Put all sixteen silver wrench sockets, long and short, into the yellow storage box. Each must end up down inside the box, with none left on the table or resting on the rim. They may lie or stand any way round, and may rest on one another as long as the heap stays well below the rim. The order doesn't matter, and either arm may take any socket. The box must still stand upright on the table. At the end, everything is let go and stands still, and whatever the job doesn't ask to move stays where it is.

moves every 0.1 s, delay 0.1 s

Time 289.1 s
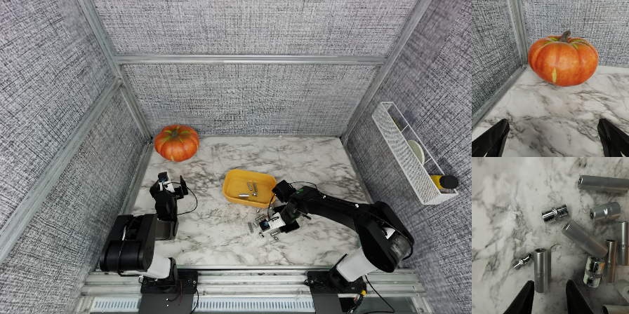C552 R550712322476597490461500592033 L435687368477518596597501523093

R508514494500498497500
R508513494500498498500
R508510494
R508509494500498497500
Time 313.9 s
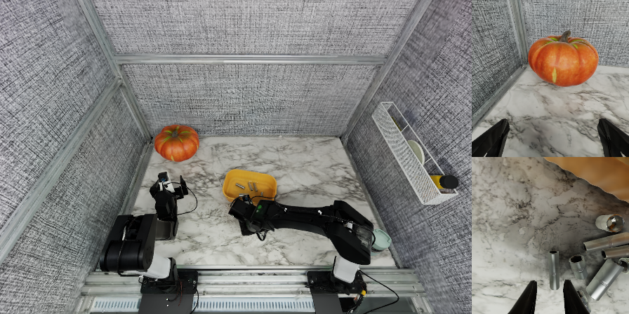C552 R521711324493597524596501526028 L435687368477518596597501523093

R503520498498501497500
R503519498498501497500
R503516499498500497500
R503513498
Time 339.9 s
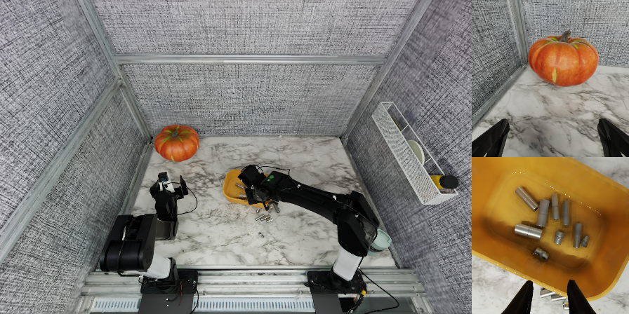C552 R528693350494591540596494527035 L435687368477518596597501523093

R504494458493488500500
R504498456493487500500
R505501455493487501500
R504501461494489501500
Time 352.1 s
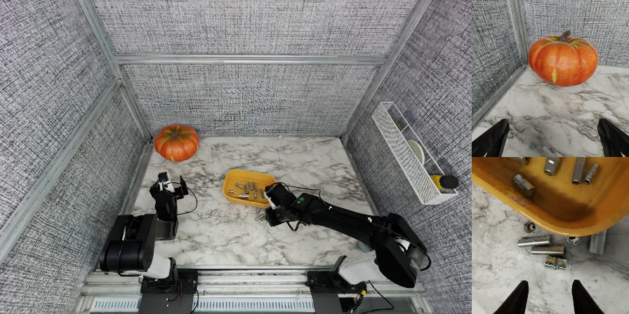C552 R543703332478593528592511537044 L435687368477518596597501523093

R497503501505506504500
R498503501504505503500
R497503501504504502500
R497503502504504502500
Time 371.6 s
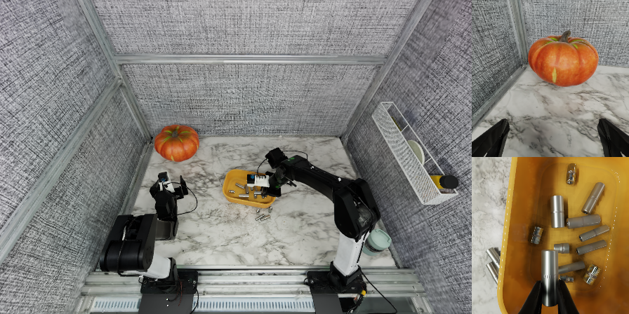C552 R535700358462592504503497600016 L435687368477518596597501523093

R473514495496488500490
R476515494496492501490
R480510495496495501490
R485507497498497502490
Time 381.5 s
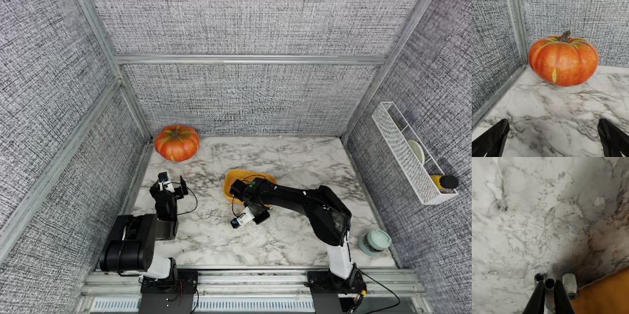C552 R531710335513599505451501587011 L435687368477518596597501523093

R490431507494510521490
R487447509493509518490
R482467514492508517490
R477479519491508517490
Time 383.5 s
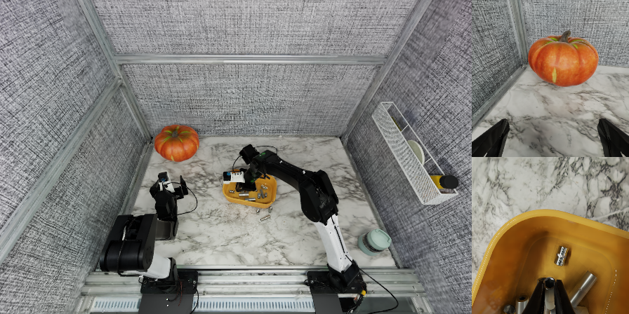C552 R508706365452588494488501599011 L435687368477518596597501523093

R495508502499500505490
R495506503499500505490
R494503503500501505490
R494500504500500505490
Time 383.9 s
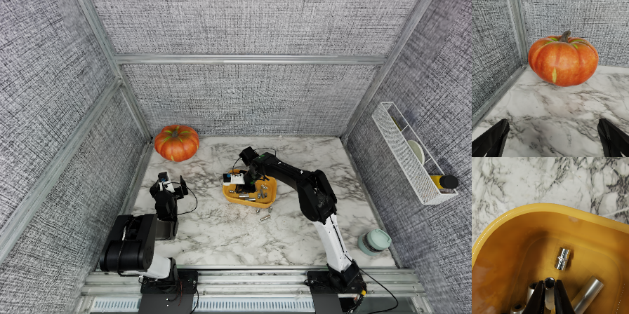C552 R508710365452587493488502599011 L435687368477518596597501523093

R495498503500500505490
R495498502500500504490
R496498501500500504490
R496498501500500504490
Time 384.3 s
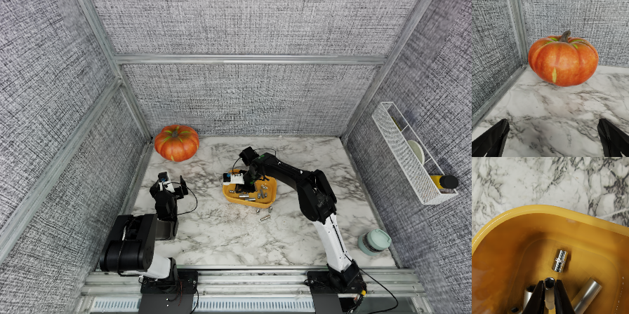C552 R507710365451587493488501599011 L435687368477518596597501523093

R497499501499500503490
R498499500
R498499500
hold
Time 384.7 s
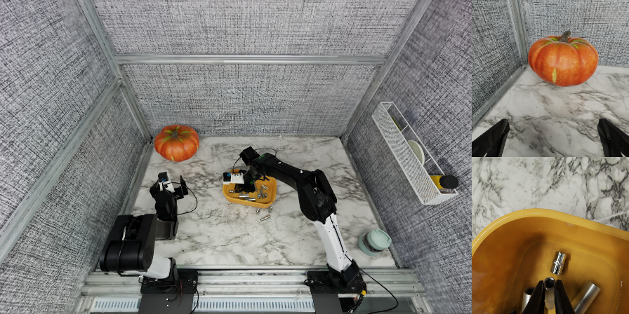C552 R507710366449585493488501599011 L435687368477518596597501523093

hold
hold
R501490499500501500540
R502481498500502500540
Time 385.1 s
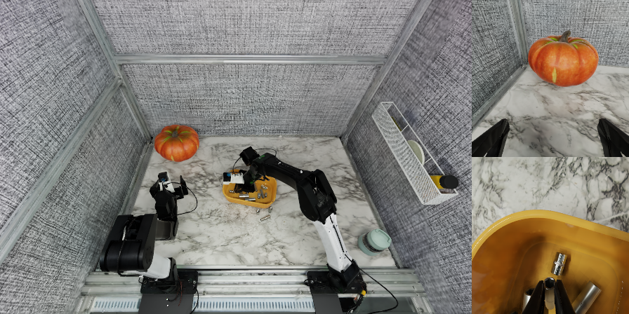C552 R507710365448585492488502599017 L435687368477518596597501523093

R506469494500506499540
R510457491501510499517
R514447487502514499510
R517441486503516499500
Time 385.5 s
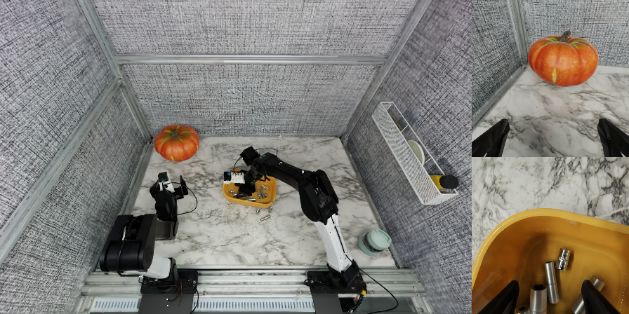C552 R509705363449586494496505600065 L435687368477518596597501523093

R519445486503518498500
R520453485502519497500
R523462481501520496500
R523465479501521495500
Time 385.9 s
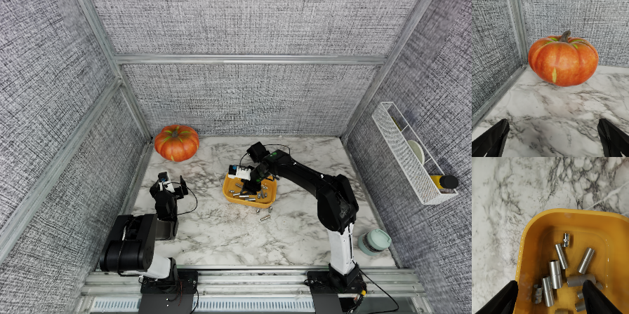C552 R514693360449586502511505599065 L435687368477518596597501523093

R524467477501521496500
R524466478502522496500
R527470477502522496500
R528474477502522496500
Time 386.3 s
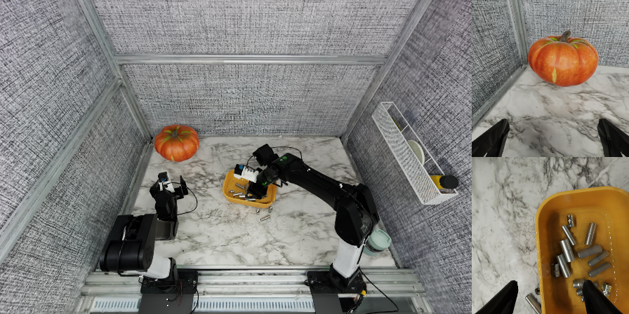C552 R520685352453588509531506595065 L435687368477518596597501523093

R530481475502523496500
R530486475502523496500
R529493477503522496500
R527497481503521497500
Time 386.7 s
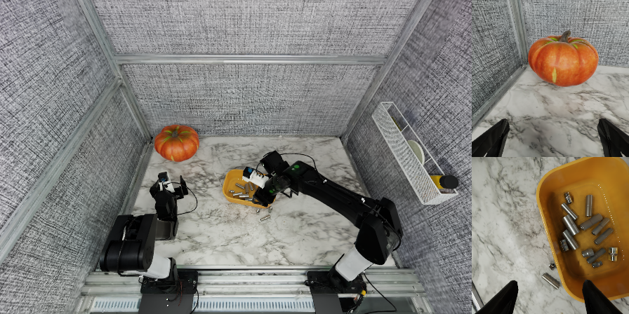C552 R529682344460590516550507587065 L435687368477518596597501523093

R524504485504521497500
R519508489505521498500
R514515493506521498500
R511519497506522499500
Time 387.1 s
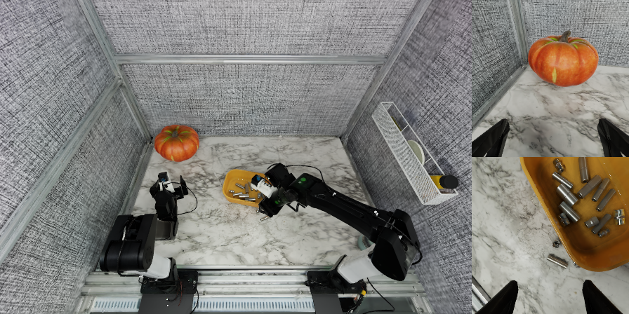C552 R536688336468593520565506576065 L435687368477518596597501523093

R508524503507523499500
R504526507508524499500
R501518510508520500500
R498520512508519500500
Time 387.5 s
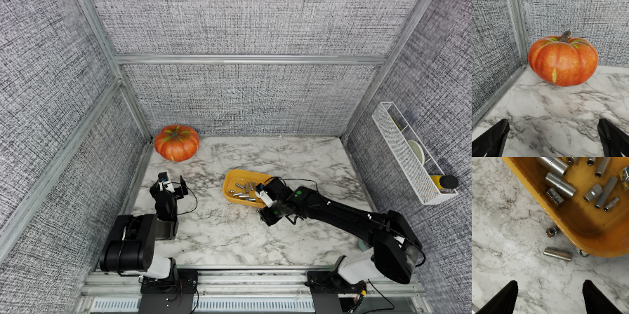C552 R539699332476594524579504561065 L435687368477518596597501523093

R499521512507517500500
R499522510507515499500
R499518509507513499500
R498508510507510500500
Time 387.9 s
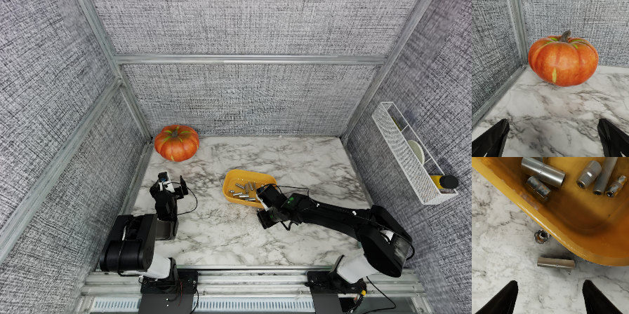C552 R539709333483595527588502548065 L435687368477518596597501523093

R499505510507507501500
R500504509507504500500
R501506507507503500500
R501506507506502499500
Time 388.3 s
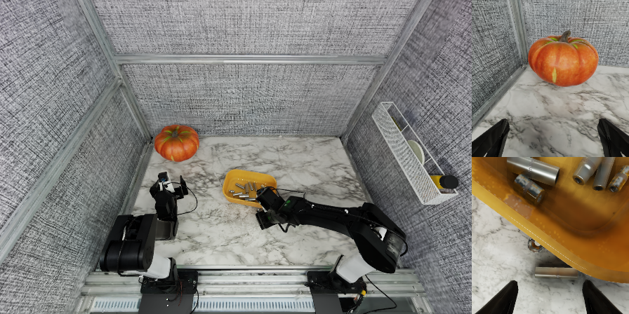C552 R539712334483594529590503543065 L435687368477518596597501523093

R500504507506502499500
R499503507506501499500
R500504506506501499500
R501503505506501499500
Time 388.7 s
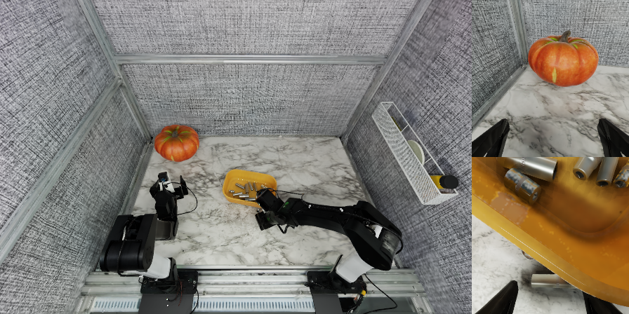C552 R538715334483594530591503542065 L435687368477518596597501523093

R501500505506501498500
R501498506506501498500
R502498505505501498500
R502498504505501498500
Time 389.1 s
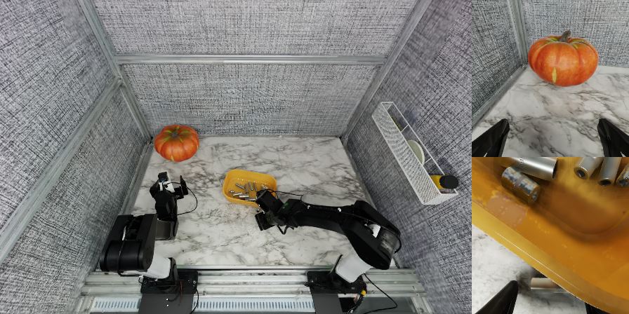C552 R538716334483594531591503542065 L435687368477518596597501523093

R502498504505501498500
R502498503504500498500
R502498503
R501497502
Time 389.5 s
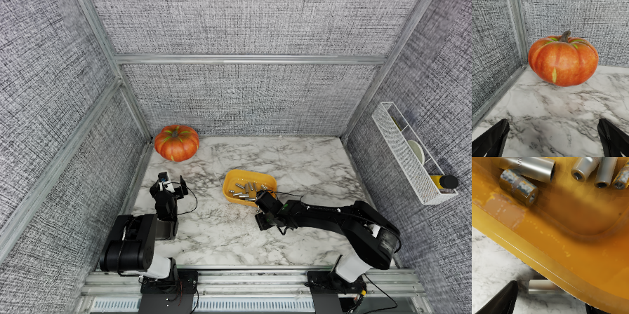C552 R539716335485593534591500541065 L435687368477518596597501523093

R500498501
R500498501
hold
R499498500
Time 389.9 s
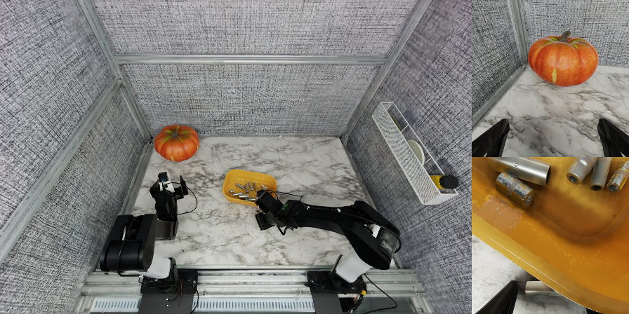C552 R539716335486593534591499541065 L435687368477518596597501523093

R499498500
hold
hold
R499498500
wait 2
R499498500500500501460
R499498500500500501460
R499499500500500501460
R499499500500500501460
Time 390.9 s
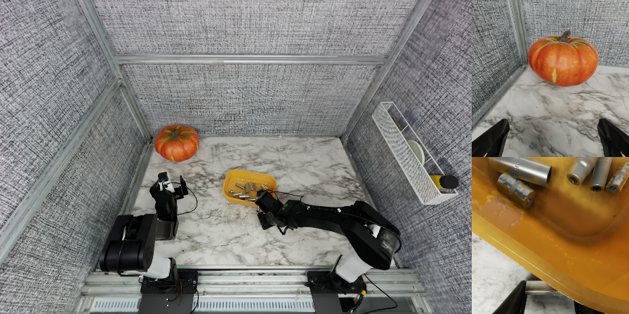C552 R539716335485593535591499541045 L435687368477518596597501523093

R500500500500500501460
R500500500500500500460
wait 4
R500491500
R500481500500501500490
R500464500501506500490
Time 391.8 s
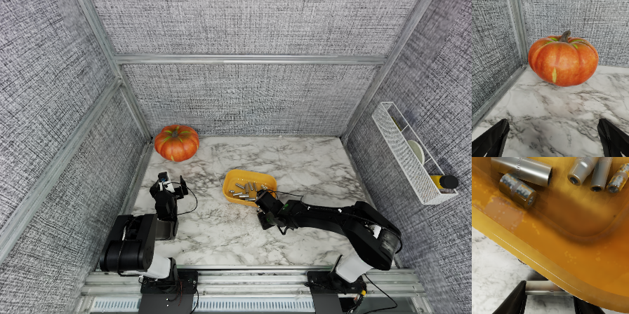C552 R539715335485593534591499542045 L435687368477518596597501523093

R499450502503511501490
R499446504504516500490
R504450503503520499490
R509465514502522497490
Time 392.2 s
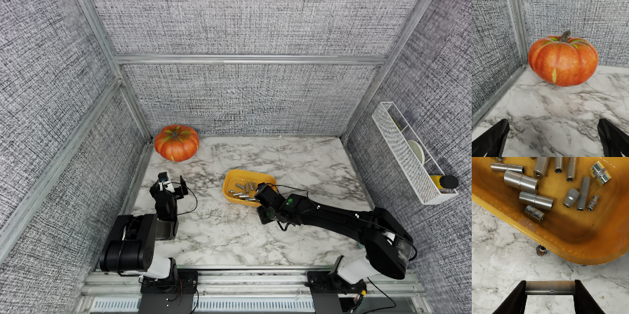C552 R536700336484591539594501535045 L435687368477518596597501523093

R513476525502524496490
R514489537502525496490
R513502544502525496490
R513509537501521496490
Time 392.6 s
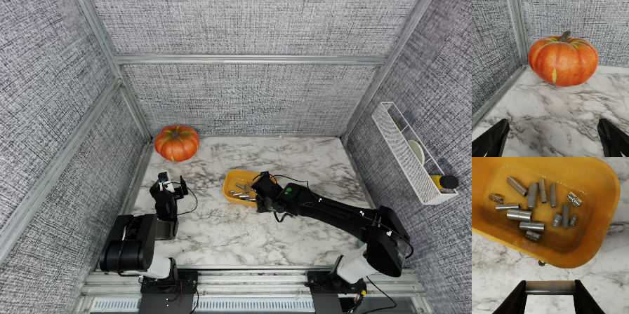C552 R536691344491589544599501516045 L435687368477518596597501523093

R511512537502520496490
R508511540504520497490
R506509535504517498490
R507513537504518498490
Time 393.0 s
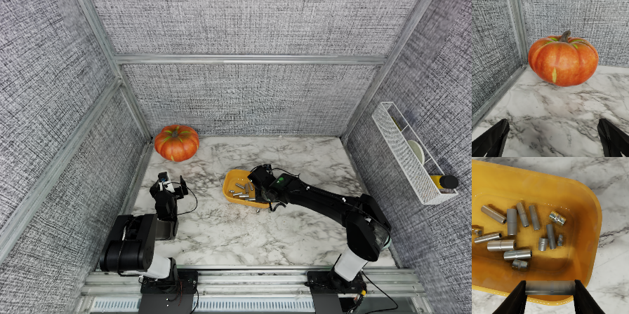C552 R538695356503589546600498497045 L435687368477518596597501523093

R506515539505519499490
R505512534505516499490
R506516532505515499490
R506516528504513499490
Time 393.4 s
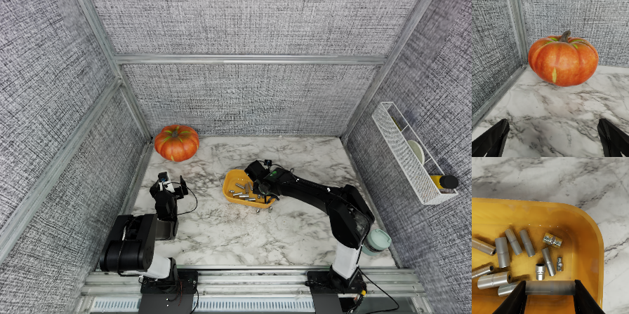C552 R539699364509588547599498485045 L435687368477518596597501523093

R504515530505513499490
R504514526504511499490
R505514519504509499490
R504513514503507499490
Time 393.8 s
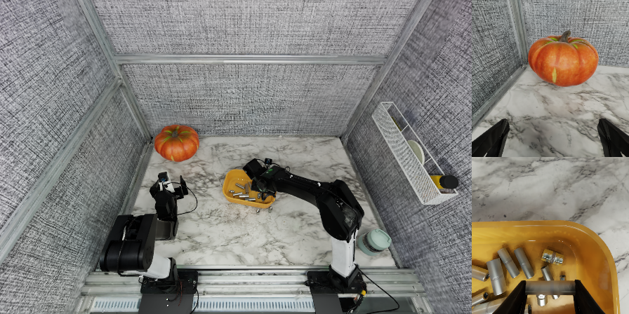C552 R539704370513587548597499477045 L435687368477518596597501523093

R504513512503506499490
R505515511502505498490
R506516510502505498490
R507516509501505498490
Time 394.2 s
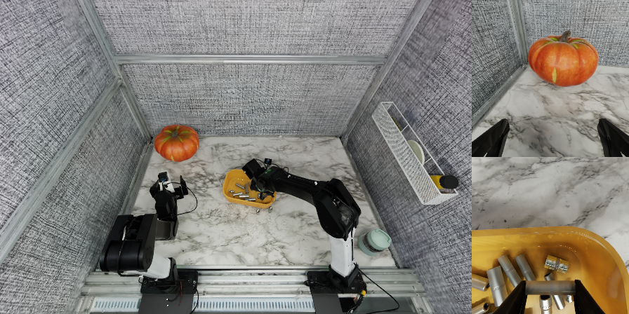C552 R538706371512586549597500475045 L435687368477518596597501523093

R507517508501505497490
R508517506501505497490
R508515505500505497490
R509512504500504497490
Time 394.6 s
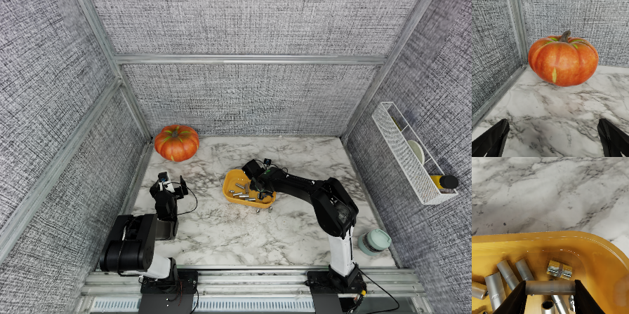C552 R538707373512586550597501474045 L435687368477518596597501523093

R509511504500504497490
R509511504500504497490
R509511503500504497490
R508510502500504497490
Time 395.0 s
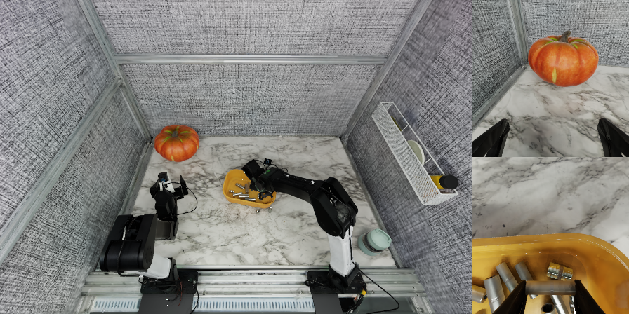C552 R538708373513586550596501473045 L435687368477518596597501523093

R506507501500502498490
R503503500
hold
hold
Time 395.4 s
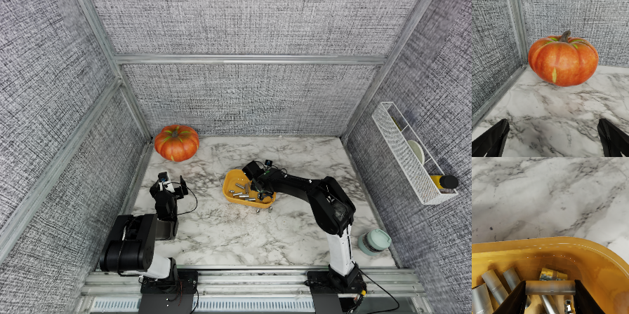C552 R540711374516586549596499471045 L435687368477518596597501523093

hold
hold
hold
R500499500500500500514
R500499500500500500507
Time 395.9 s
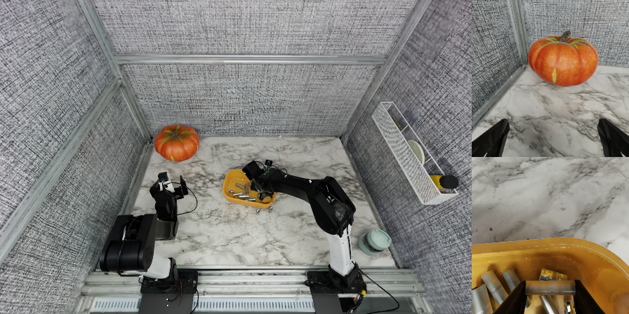C552 R540711374516585550596499471046 L435687368477518596597501523093

R500499500500500500506
hold
hold
hold
